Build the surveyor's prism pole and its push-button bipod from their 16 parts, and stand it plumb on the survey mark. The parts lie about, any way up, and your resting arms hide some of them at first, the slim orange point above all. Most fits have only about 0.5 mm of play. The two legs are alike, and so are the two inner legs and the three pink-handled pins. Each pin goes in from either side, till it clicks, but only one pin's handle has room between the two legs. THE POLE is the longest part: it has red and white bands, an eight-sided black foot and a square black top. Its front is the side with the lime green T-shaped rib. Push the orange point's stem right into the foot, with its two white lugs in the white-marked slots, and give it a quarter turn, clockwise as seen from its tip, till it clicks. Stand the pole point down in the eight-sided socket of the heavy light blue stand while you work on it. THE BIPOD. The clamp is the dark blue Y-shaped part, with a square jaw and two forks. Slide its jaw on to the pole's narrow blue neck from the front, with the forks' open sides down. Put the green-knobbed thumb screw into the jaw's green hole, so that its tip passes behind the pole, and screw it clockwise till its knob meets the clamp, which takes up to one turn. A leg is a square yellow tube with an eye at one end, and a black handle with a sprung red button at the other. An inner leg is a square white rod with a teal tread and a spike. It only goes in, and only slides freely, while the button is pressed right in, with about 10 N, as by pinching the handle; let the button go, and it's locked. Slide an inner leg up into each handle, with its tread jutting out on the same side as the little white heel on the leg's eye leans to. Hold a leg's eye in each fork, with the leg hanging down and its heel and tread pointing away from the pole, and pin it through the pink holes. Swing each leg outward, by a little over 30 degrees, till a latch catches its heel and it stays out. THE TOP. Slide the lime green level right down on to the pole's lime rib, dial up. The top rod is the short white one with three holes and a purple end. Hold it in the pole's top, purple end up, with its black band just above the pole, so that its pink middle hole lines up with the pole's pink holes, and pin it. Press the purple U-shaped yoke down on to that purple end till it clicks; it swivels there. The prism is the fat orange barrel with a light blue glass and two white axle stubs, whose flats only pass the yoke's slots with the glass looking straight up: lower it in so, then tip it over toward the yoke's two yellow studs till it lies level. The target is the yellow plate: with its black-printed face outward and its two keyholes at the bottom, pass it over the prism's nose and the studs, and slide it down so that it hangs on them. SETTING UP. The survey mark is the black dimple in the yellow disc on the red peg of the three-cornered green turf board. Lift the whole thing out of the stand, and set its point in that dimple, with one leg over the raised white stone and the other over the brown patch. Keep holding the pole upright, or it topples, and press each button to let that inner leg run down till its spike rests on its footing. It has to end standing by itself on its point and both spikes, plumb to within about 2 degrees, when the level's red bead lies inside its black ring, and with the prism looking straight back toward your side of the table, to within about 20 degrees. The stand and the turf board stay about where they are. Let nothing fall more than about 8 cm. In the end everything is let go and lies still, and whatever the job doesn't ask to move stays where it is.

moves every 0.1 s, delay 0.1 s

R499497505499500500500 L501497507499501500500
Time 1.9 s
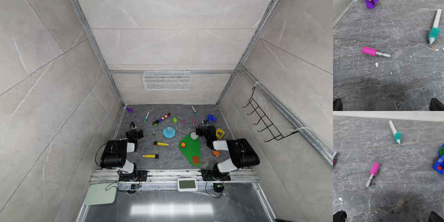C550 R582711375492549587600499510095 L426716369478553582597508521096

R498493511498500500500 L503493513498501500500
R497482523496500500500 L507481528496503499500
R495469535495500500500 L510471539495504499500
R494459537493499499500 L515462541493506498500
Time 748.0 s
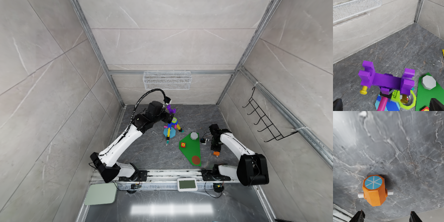C550 R601711326526597499535492593053 L504635362549549572581503442095

R501503484491499501500
R501503483491499501500
R501503483491499501500
R501502484492499501500
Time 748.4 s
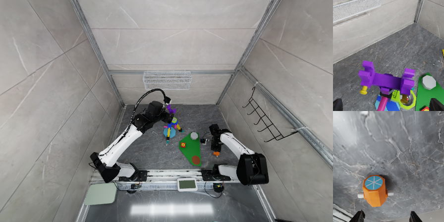C550 R601712325526597497534494594053 L504635362549549572581503442095

R500501486493499501500
R500500490495500501500
R500500494
R500500497
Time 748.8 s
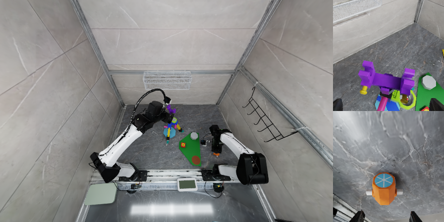C550 R601712322525596491533500594053 L504635362549549572581503442095

hold
hold
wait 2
R501507500
R502515499
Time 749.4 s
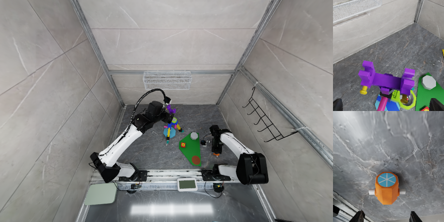C550 R601712321525596490533501594053 L504635362549549572581503442095

R503522500
R503523504
R503521509504499500500
R502515511505499500500
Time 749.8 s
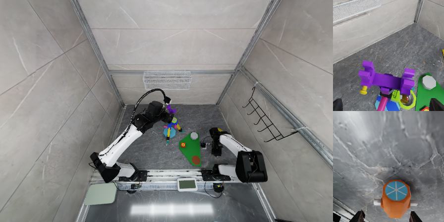C550 R602720318525596487534504594053 L504635362549549572581503442095

R502512511505499499500
R502510510505500499500
R502510508504500499500
R502509508503500499500
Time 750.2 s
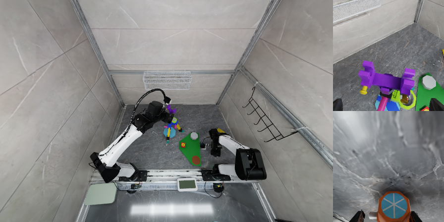C550 R602723319525596488534503594053 L504635362549549572581503442095

R503509508503500499500
R503509507503500499500
R503507506503499499500
R502504506503499499500
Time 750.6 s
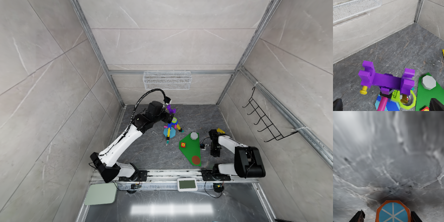C550 R603726319525596488534503594053 L504635362549549572581503442095

R502502507503499499500
R502501506503500499500
R502501505
R502501505
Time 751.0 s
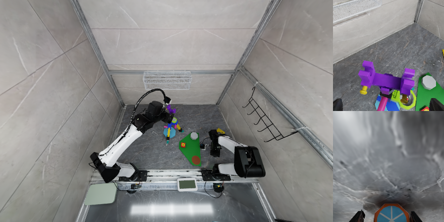C550 R603726319524596490534502594053 L504635362549549572581503442095

R502500504
R501500503
hold
hold
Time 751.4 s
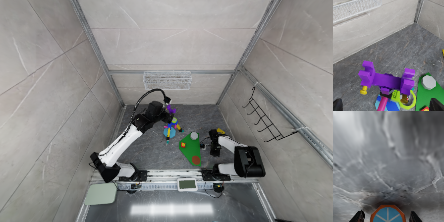C550 R603727320524597491534500594053 L504635362549549572581503442095

hold
hold
R500500500500500500460
R500500500500500500460
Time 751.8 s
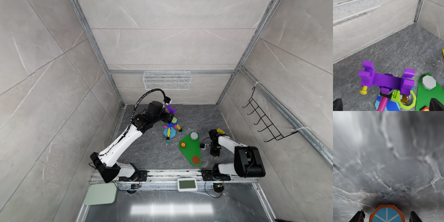C550 R603727321525597491534500594044 L504635362549549572581503442095

R500500500500500500464
R500500500500500500467
R500500500500500500467
R500500500500500500467
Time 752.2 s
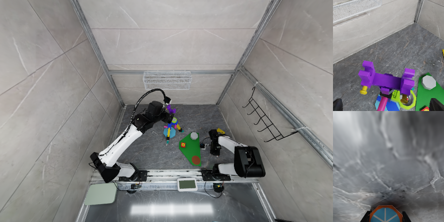C550 R603727321525597491534500594034 L504635362549549572581503442095

R500495499
R500490499
R499479499
R498468500
R490465502500495500490
R483469500500491500490
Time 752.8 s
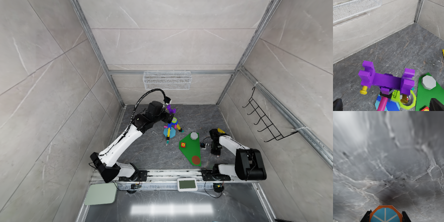C550 R603722321525597492533499594034 L504635362549549572581503442095

R472480494498484500490
R466488492498481500490
R462491494499480501490
R461493496500480501490
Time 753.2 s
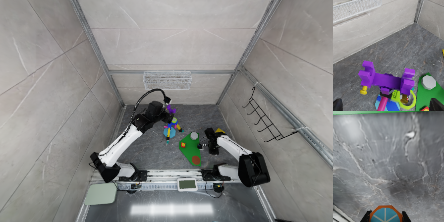C550 R592717320526596497510501599034 L504635362549549572581503442095

R460494496500481501490
R459494498501481502490
R459494499501481502490
R458494499501481502490
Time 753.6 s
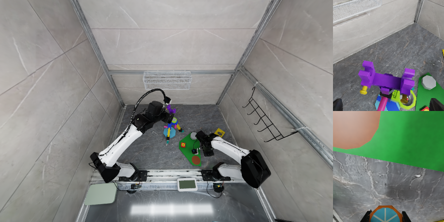C550 R582717319527596503487501599034 L504635362549549572581503442095

R457495499500480502490
R456495500500480502490
R455495500501480503490
R454495501501479504490
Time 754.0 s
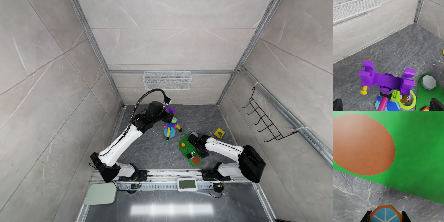C550 R568716317526596509461502592034 L504635362549549572581503442095

R453495501501478504490
R453495501501477504490
R452495500501476503490
R452495500501476503490
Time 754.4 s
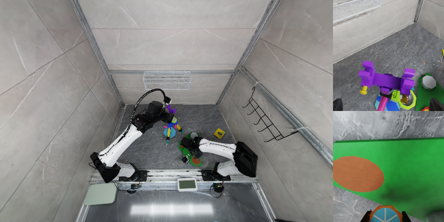C550 R555716317522596515440502580034 L504635362549549572581503442095

R452495500501476503490
R452495500500475503490
R452495499500475503490
R451495499501474503490
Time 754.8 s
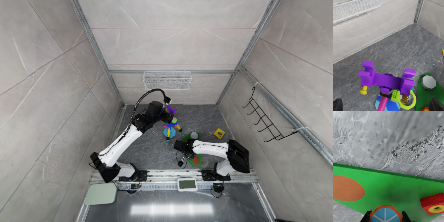C550 R542716316518597519422502563034 L504635362549549572581503442095

R451495498501474503490
R452495498501474502490
R452494499501474502490
R452494499501473502490
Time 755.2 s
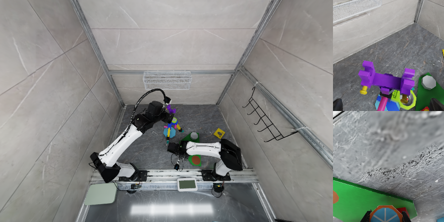C550 R530717315513597522410502544034 L504635362549549572581503442095

R452494499502473502490
R453494498502473502490
R464495499502480502490
R469498499502483502490
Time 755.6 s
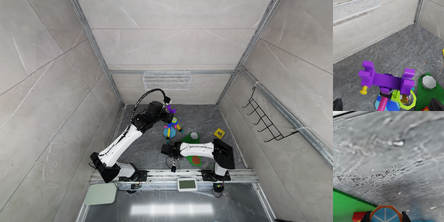C550 R516717314506597524402501518034 L504635362549549572581503442095

R473500499501485502490
R473500499501486502490
R477503499501490503490
R481505499501493503490
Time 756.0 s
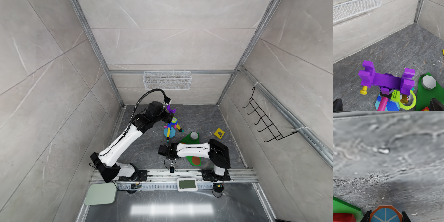C550 R512718314504597525400502507034 L504635362549549572581503442095

R485506499501495503490
R487506499501496503490
R489505498501496503490
R491507498501497502490
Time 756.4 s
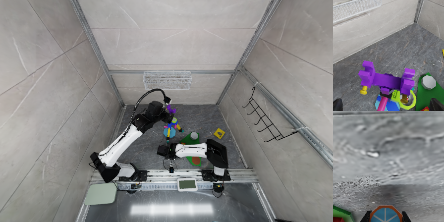C550 R509720314501597526400501503034 L504635362549549572581503442095

R494509497
R495509497
R496506497
R495503497
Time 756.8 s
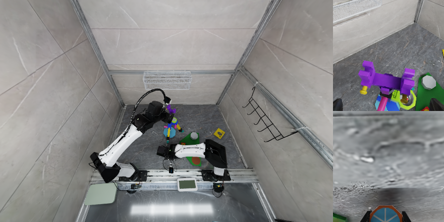C550 R509723314501597526400500502034 L504635362549549572581503442095

R496501497
R496501497
R497501497
R497501497
R497501498
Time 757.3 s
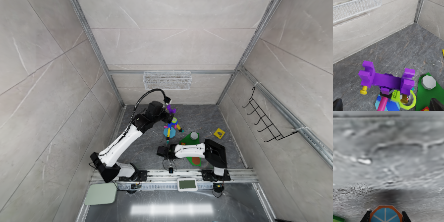C550 R508723314500597526400499501034 L504635362549549572581503442095

R498501499
hold
hold
hold
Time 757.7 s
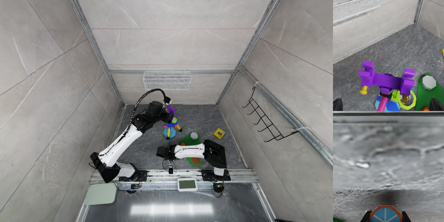C550 R507723314500596526400499501034 L504635362549549572581503442095

hold
R500502500
R500504500
R500507500
R501509500
R501510499499500500490
R500508499
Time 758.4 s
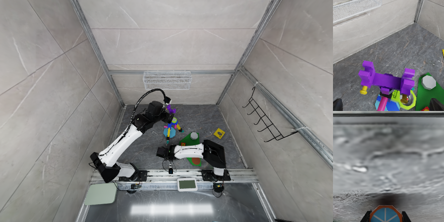C550 R507725314500596526400499501034 L504635362549549572581503442095

R500505499
R499503500
R500502499
R501502499
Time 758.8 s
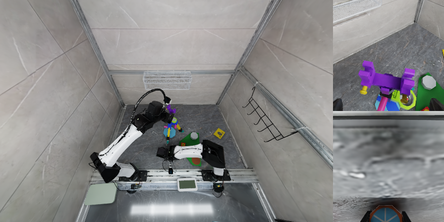C550 R507726314499596526400499500034 L504635362549549572581503442095

R501502499
R501502499
R501501499
R501502499
R501501499
R502501499
R502501500
R500500500
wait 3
R500498500
R501495500
R501495500500500500528
R500495500500500500528
R500495500500500500524
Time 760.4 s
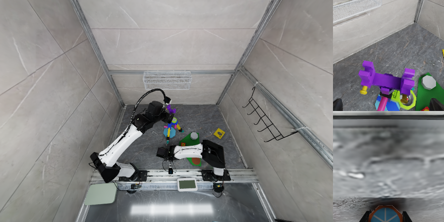C550 R507726314499596526400499500047 L504635362549549572581503442095

R500495500
R500495500
R500495500
R499495500
R499494500
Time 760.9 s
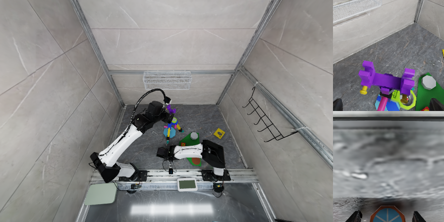C550 R508727314500597526400500500060 L504635362549549572581503442095

R498492499
R497487499
R496482498
R495473497501500503500
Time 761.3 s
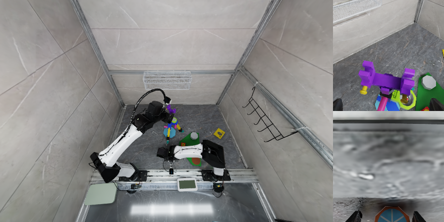C550 R509726313502597526400502500060 L504635362549549572581503442095

R495467495501501504500
R501464497501505505500
R508465501500509505500
R517470510500515506500 L499502498500502503500
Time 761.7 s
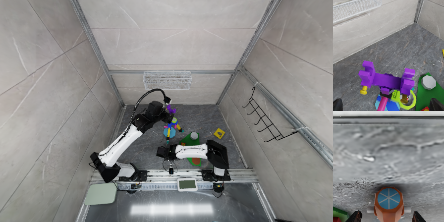C550 R508718312500597526400499501060 L504635362549549572581503442095

R523474516500520507500 L498504496500503505500
R528478523500524509500 L496508492500506511460
R533483524499526508500 L494513487500509517460
R533485522499526508500 L493516484500511522477
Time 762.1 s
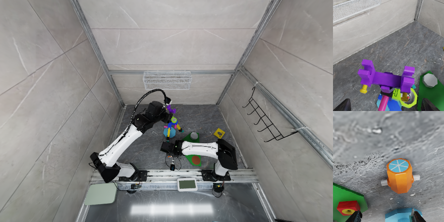C550 R516709319497596527403491522060 L503636361548551571579509439056

R531485521500526509500 L492519481499514524500
R530485521500526510500 L494523478499516526500
R530484522500526510500 L494527477499517526500
R529484523500526510500 L497532476499518526500
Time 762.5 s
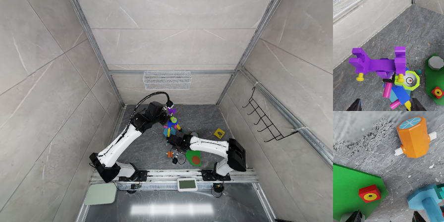C550 R525705325497596528411484543060 L501639357546559566569522432054

R529485522500525510500 L498534477500519525500
R529486521501525510500 L499537477500520525500
R529486521501525510500 L498541476500520525500
R526486520501524510500 L498539476500519523500
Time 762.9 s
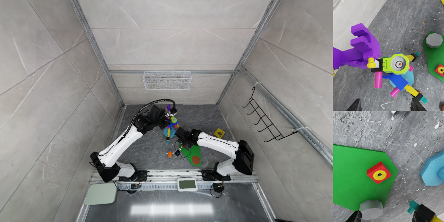C550 R537699334496595530428476566060 L503647351544569558547537420054

R523488518501521509500 L497534478500518521500
R518490514501518508500 L495527482501515518500
R510494508501512506500 L493519487501510513500
R508495507501510506500 L493518488500508511500
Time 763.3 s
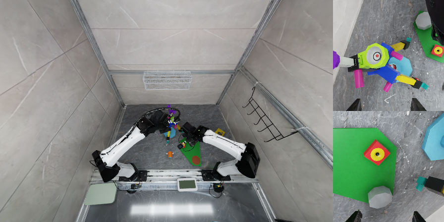C550 R543695338496595532442472577060 L504654347542574553530543415054

R507495507501509506500 L493517488500508510500
R508494509501510506500 L494516487500507510500
R507495508502509505500 L494515487500507509500
R505495507502508505500 L493513487500506508500
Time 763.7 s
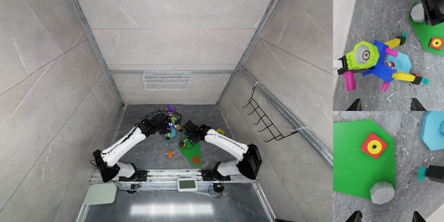C550 R546694340496595532449470581060 L504657345541576551521546414054

R504494507502508505500 L492513488499505508500
R505494508502508505500 L493512488500505508500
R504494508502507505500 L493510489500505507500
R501495506502505505500 L492510490499504507500
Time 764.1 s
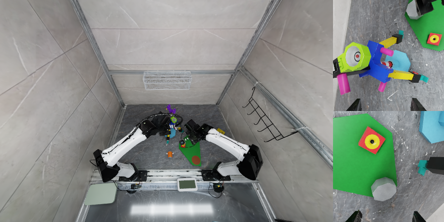C550 R549694342497594533455470584060 L504660344540577549514548413054

R499495505502504505500 L491508492499502505500
R497495504502503504500 L492507492499502505500
R497496504502503504500 L492507492498501504500
R497496504502503504500 L492507492498501504500
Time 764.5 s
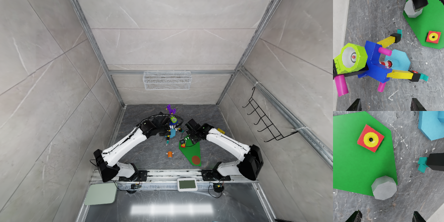C550 R549693342496594533456469584060 L504660344540578549513548413054

R497496504502503504500 L493506493498501504500
R497496504502502503500 L495504495
R498497504502501503500 L497503497
R498498504 L499501498
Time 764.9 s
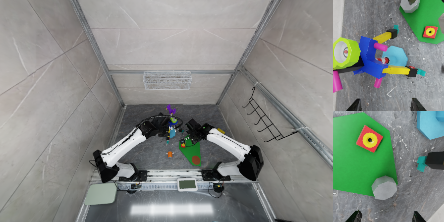C550 R549693342495594533458468585060 L502661342537580547510547412054

R498498503
R498500502 L500500500
R499500500
hold
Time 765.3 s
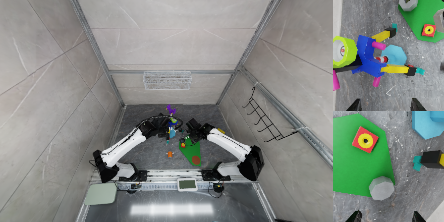C550 R549692343494594534459466585060 L502662341537580547510547412054

R510495507501507502500 L501508495501505504500
R520490515502514505500 L502517490502511509500
R529485522503520507500 L503524486502517513500
R530481524504522508500 L504525485503520515500
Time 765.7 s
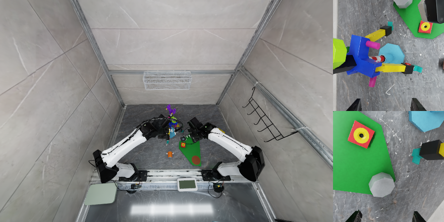C550 R555691347495593536471464589060 L502666338535583544499547412054

R526479524504522509500 L504525486504521515500
R523478524504521509500 L504526485503521516500
R518481519504516507500 L504527486503521516500
R513486513503512506500 L504526487503521516500
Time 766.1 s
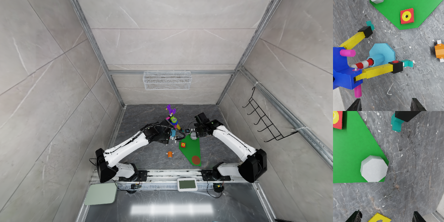C550 R563687353497592540492460591060 L503673334532586540476548415054

R505491507501507504500 L503530486502522517500
R501492504501504503500 L503532486502522517500
R498492503 L503533486502522517500
R499494502 L504532486502522517500
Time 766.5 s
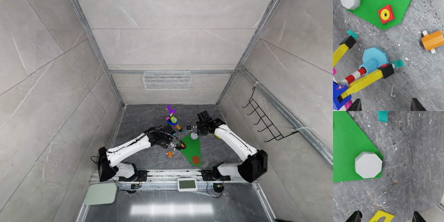C550 R565685355497591541501459591060 L504681327526590535448543426054

R499495502 L505531487502522516500
R499495502 L506531488502522516500
R499496502 L504532487501522516500
R500498501 L504531487501523515500
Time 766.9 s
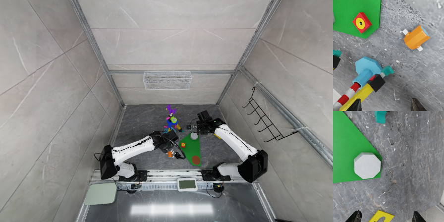C550 R565684356496591542501458591060 L504688323520593532430536439054

L503531487501523515500
L503531486501523516500
L504532486501523516500
L503532485500523516500
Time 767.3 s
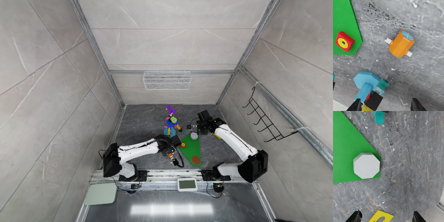C550 R565684356496591542502458591060 L506697317514595528412525460054

L501532486500522516500
L500529488500520514500
L499524490500516512500
L499521492500514511500
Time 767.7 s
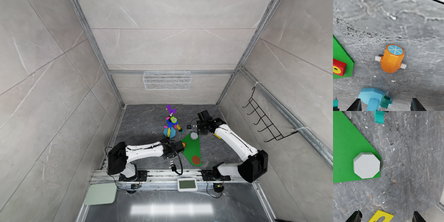C550 R565684356496591542502458591060 L507704313508596527404515478054

L498518493500512510500
L497518494499510510500
L496518494499509509500
L496517494499508509500
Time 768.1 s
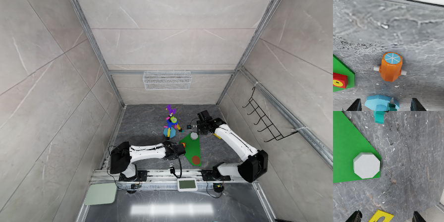C550 R565684356496591542502458591060 L508707311506596527401509489054

L495517493499508509500
L495517493499508509500
L494515495499506508500
L494513497499504507500
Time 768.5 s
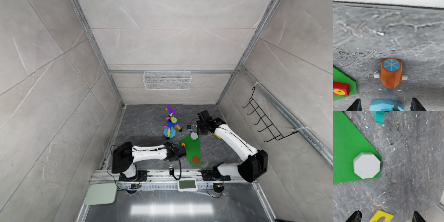C550 R565684356496591542502458591060 L508710310504596527400505498054

L494510498498502506500
L494510498498501506500
L493510498498501506500
L493510498498500506500
